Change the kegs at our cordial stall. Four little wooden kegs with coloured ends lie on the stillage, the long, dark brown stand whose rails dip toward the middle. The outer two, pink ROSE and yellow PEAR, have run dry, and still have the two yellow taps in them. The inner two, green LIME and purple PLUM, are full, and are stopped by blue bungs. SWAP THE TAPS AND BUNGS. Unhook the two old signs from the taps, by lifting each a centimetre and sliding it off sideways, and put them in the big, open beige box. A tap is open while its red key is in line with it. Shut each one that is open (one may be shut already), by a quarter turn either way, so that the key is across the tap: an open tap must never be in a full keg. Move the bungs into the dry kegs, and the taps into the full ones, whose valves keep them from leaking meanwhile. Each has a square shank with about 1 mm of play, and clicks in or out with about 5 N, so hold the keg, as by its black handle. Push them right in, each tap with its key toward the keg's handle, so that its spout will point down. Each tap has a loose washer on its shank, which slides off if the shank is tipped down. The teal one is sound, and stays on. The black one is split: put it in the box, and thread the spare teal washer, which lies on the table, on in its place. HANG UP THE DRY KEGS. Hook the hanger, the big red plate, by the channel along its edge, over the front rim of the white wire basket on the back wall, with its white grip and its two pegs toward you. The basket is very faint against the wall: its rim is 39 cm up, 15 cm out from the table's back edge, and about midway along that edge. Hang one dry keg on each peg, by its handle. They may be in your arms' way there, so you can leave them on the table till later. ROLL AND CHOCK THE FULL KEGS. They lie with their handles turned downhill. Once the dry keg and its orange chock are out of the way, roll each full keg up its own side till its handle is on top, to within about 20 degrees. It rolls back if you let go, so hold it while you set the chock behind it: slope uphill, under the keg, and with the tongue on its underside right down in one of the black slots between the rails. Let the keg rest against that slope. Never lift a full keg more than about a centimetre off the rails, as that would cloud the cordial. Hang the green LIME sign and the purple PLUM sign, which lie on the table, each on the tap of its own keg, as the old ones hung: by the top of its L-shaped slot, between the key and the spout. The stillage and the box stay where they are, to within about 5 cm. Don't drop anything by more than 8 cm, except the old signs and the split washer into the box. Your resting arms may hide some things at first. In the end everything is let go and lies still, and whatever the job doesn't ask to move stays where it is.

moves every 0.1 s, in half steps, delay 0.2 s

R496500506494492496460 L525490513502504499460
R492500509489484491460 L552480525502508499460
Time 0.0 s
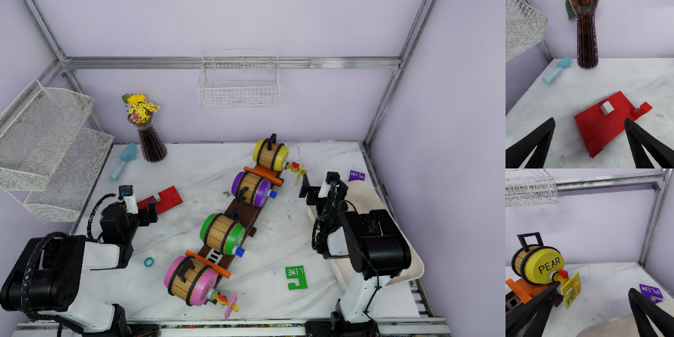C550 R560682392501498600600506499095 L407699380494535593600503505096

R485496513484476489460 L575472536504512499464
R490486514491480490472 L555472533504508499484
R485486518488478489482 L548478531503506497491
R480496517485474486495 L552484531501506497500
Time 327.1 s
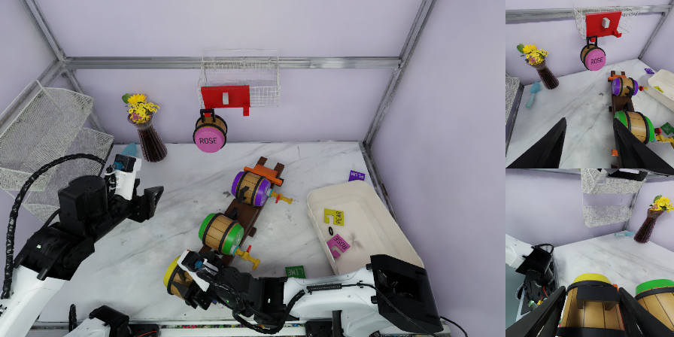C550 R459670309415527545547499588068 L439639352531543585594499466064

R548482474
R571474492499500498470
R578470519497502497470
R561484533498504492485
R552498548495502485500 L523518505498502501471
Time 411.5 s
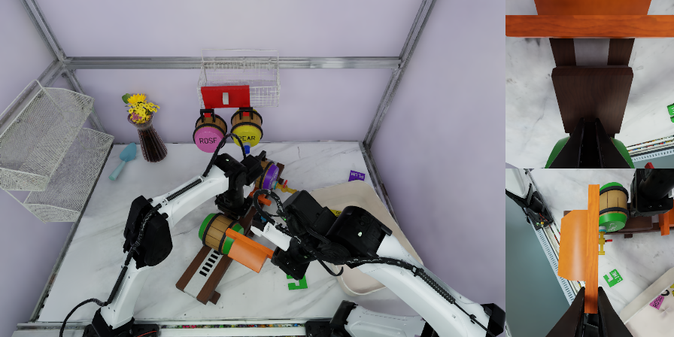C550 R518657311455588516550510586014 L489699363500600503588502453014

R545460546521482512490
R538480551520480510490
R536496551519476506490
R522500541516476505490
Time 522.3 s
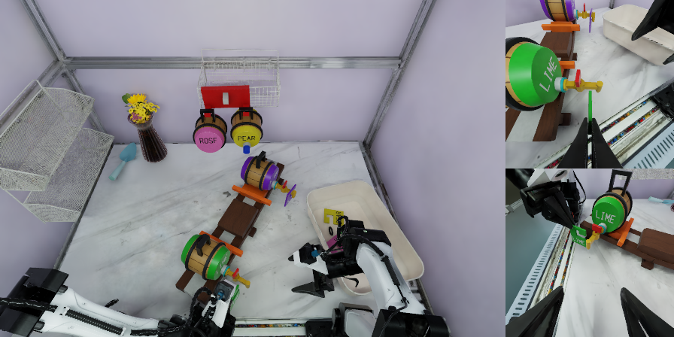C550 R529688311413550498498500600074 L488692297539559571588499453005

L502496506
L506494511
L506494513
L509492514
L513490513
L514490510
L514490504
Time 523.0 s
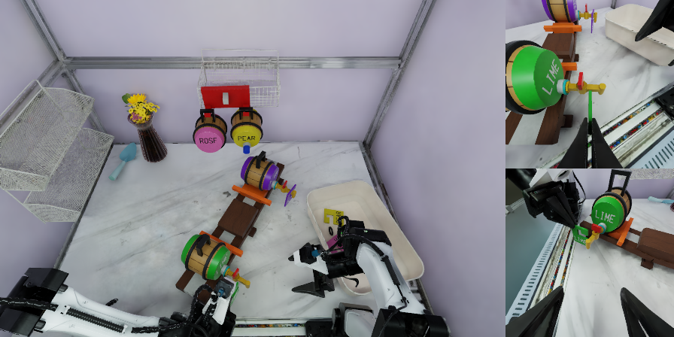C550 R529688311413550499499500600074 L488692299537559572589501454005

L513490500497504497496
L512492498497504497496
L511492496496504495496
L511492496496504495496
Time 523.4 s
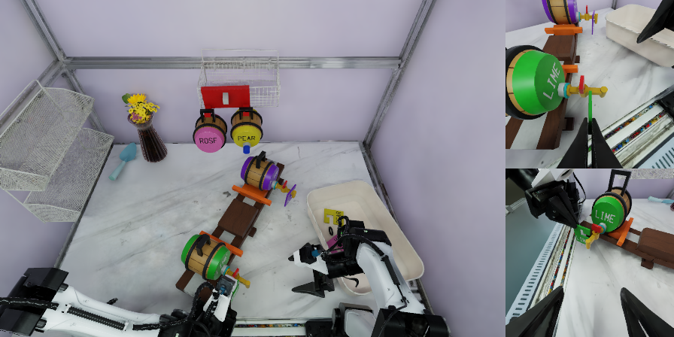C550 R529688311413550499499500600074 L488692300536559572589502454005

L511492496496504495496
L510492497496502495496
L508492498
L506492498
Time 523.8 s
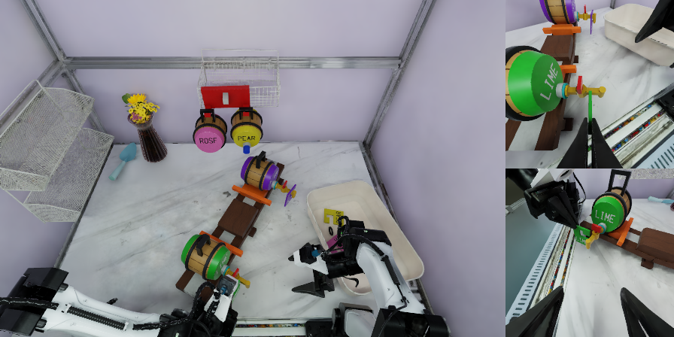C550 R529688311413550499499500600074 L489692300537559571588501453005

L504492499
L504494501
L503494501
L503496501
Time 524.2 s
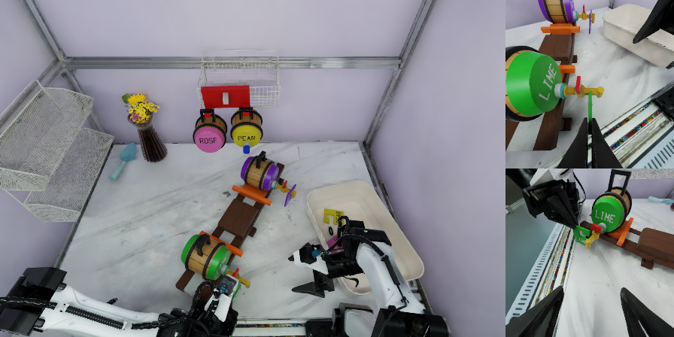C550 R529688311413550499499500600074 L489691300538560571588500452005

L504496499
L502496499
hold
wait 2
L503500501
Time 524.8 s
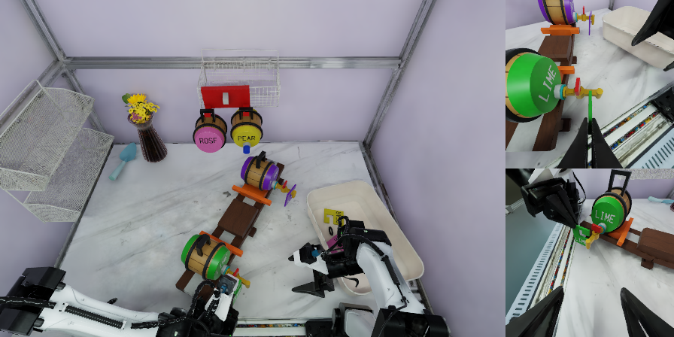C550 R529688311413550499499500600074 L490691300539559570588499452005

L505498503
L503498503
hold
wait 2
L501504502
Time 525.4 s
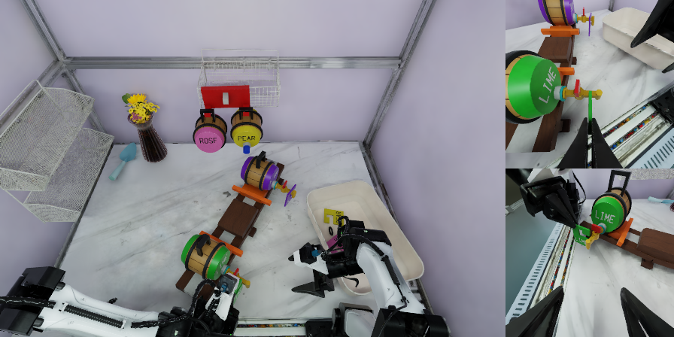C550 R529688311413550499499500600074 L490690300539559571588499453005

L501506502501500504496
L502506499
L502506499
L502508499
L500508500
L500508500
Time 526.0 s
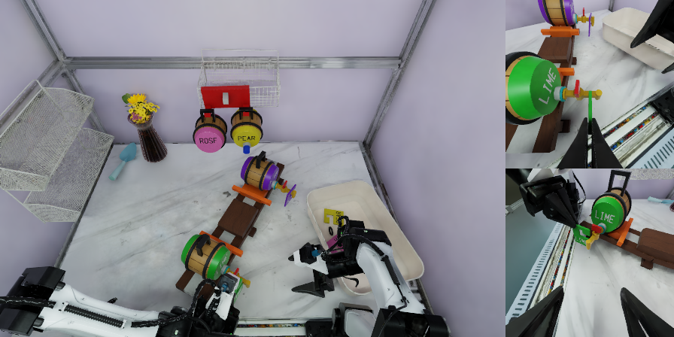C550 R529688312413550499499500600074 L490690300539559571588499453005

L500506500
hold
hold
hold
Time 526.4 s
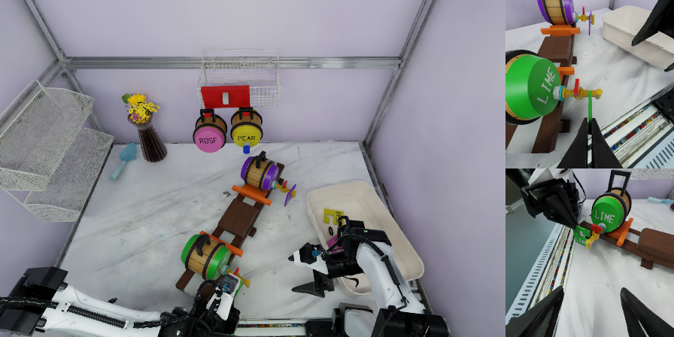C550 R529688312413550499499500600074 L490691300538560571588500453005

hold
L499500503
L497500505500498500496
L496500508
L497500509500496500496
L496500508
L497500505
hold
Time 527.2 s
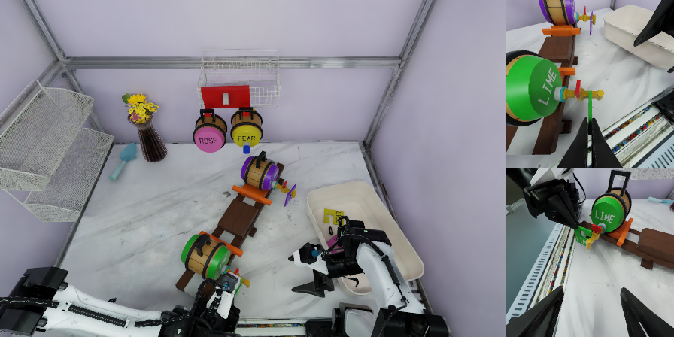C550 R529688312413550499499500600074 L490691301537560571588501453005

hold
L502500508
L507500515
L513500519
L516500518
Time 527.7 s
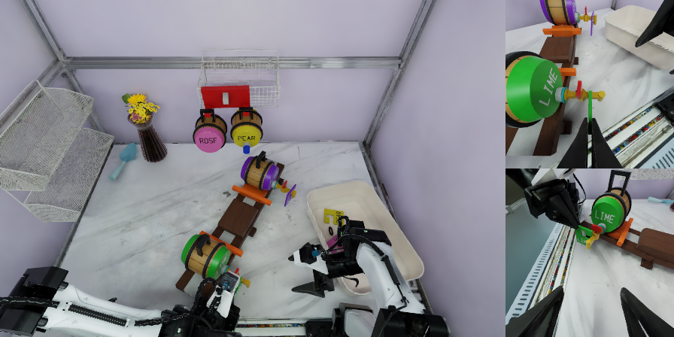C550 R529688312413550499499500600074 L490691302536560572589501454005

L518500517
L520500517
L522498516
L521498514
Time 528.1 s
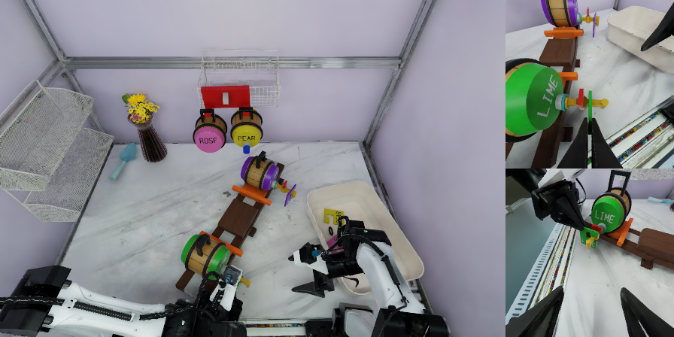C550 R529688312413550499499500600074 L491691306535559572589502455005

L520498508
L516502503
L513508500
L508514499
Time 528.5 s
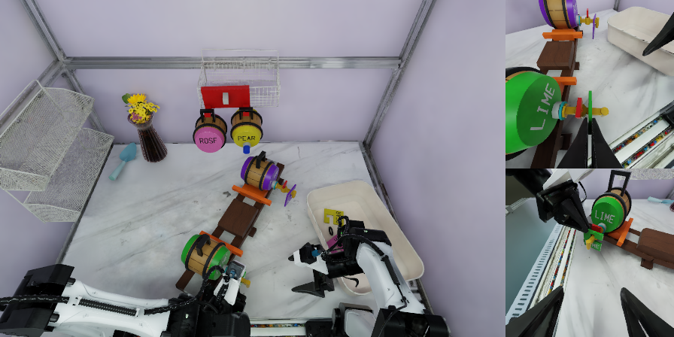C550 R529688312413550499499500600074 L493691309535559572589502455005

L504518499
L501518497
L497518499
L496516499
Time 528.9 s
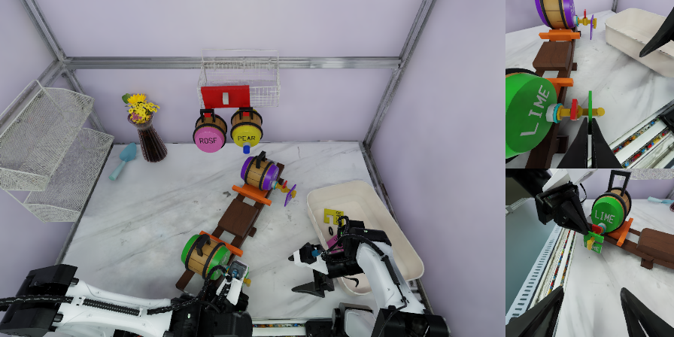C550 R529688312413550499499500600074 L495692309537559572589500454005

L495514497
L493514498
L493514498
L496512499
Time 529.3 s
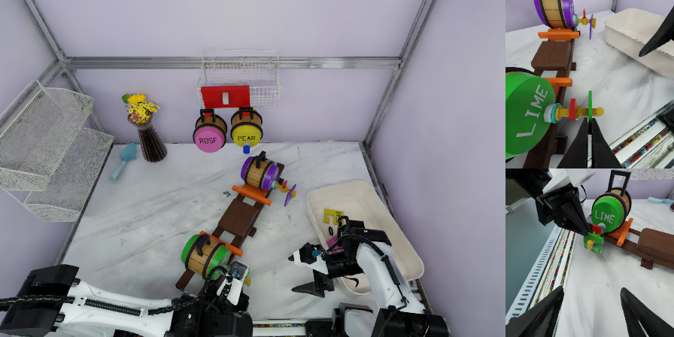C550 R529688312413550499499500600074 L495693309537559572589500454005

L497506499
hold
hold
hold
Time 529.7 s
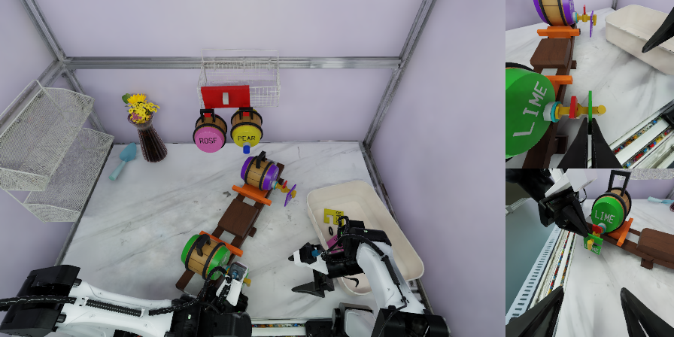C550 R529688312413550499499500600074 L495694308537560571589500454005

L498500501500500500514
L498500501500500500511
L500500500500500500508
hold
hold
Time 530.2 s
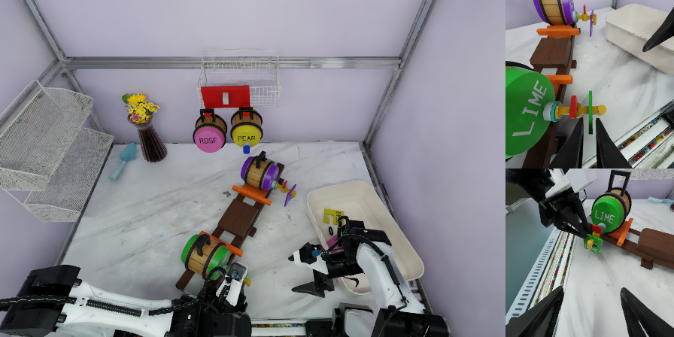C550 R529688312413550499499500600074 L495694308537560571589500454016

hold
L490482482
L481468462
L470440468498508501500
L466412480497516499500
L462396512494526502500
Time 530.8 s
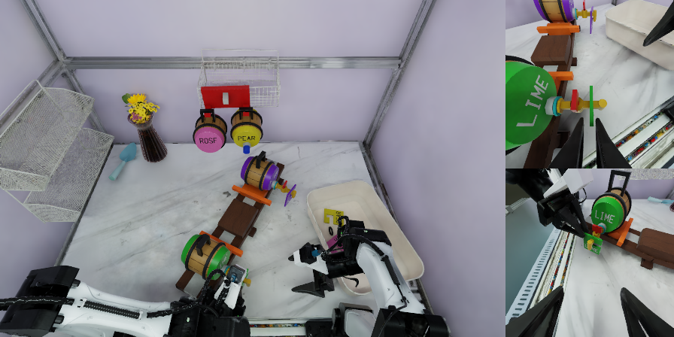C550 R529688312413550499499500600074 L493694305537561570588502452015

L463400527494538508500
L466408537492546515500
L472414530493556517500
L480416521492562520500
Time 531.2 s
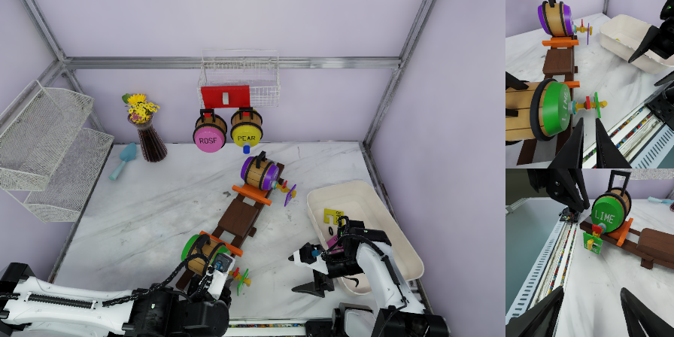C550 R529688312413550499499500600074 L487678309545562565583497445015

L480416517491566518500
L480418511490566516500
L481420506490568514500
L490448489493556511500
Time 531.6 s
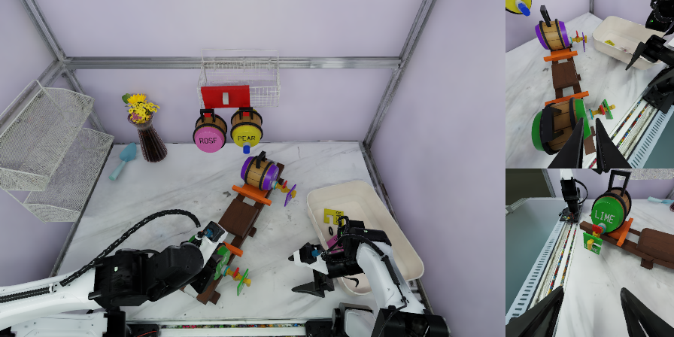C550 R529688312413550499499500600074 L482664318553567552571499429015

L502476474494542508500
L507502464494530506500
L508500472497518503500
L507490483499512498500
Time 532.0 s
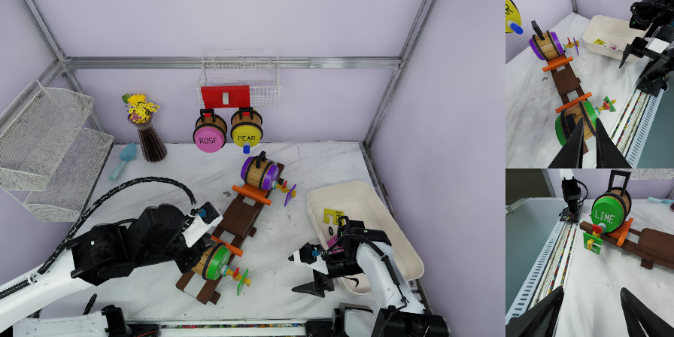C550 R529688312413550499499500600074 L479656321558571540556500417015

L506488487499508496500
L506486492501506496500
L504486494
L504488499
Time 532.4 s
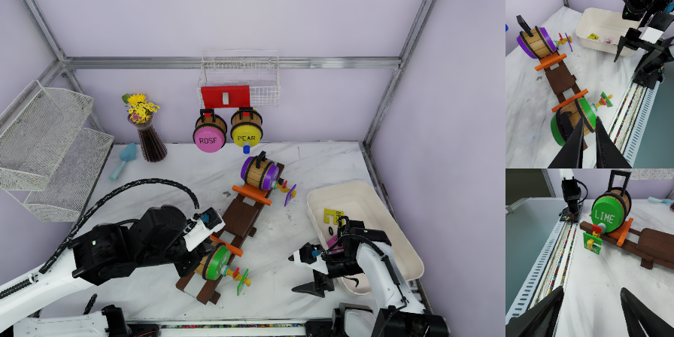C550 R529688312413550499499500600074 L479658319559573535551500414015

L502492499
L500494500
L500494500
L501496502
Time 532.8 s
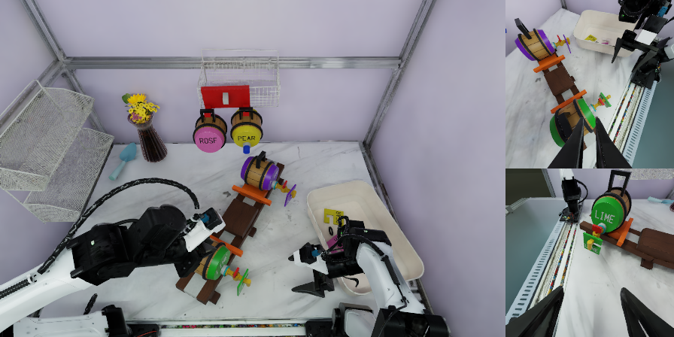C550 R529688312413550499499500600074 L480657318560572534550500413015

L501496502
hold
hold
hold
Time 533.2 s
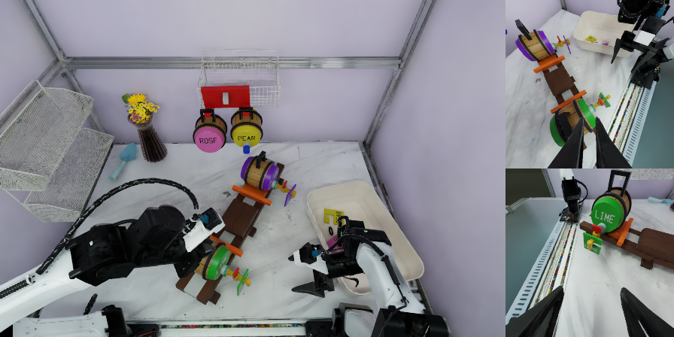C550 R529688312413550499499500600074 L480656318560572534550500413015

hold
hold
hold
hold
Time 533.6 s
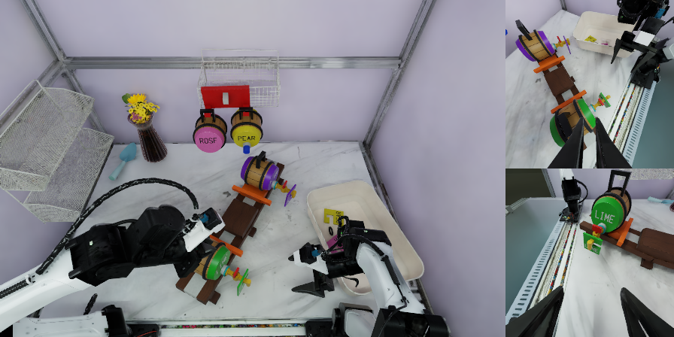C550 R529688312413550499499500600074 L480656318560572534550500413015

hold
hold
hold
hold
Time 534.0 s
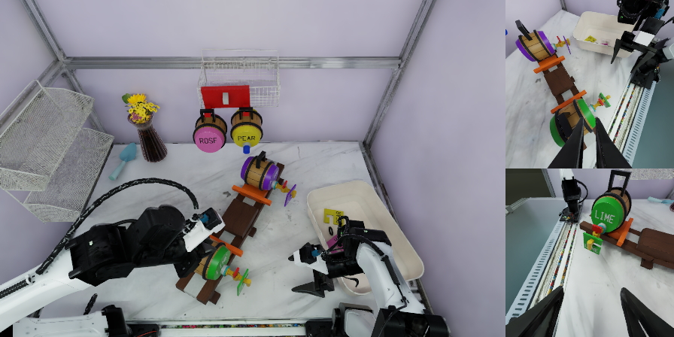C550 R529688312413550499499500600074 L480656318561572534550500413015

hold
hold
hold
hold
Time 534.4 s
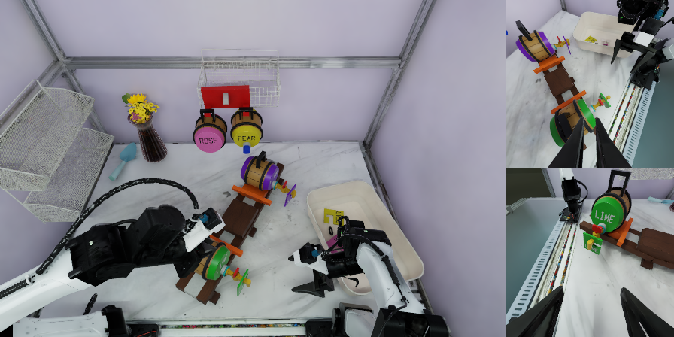C550 R529688312413550499499500600074 L480656318561572535550500413015

done
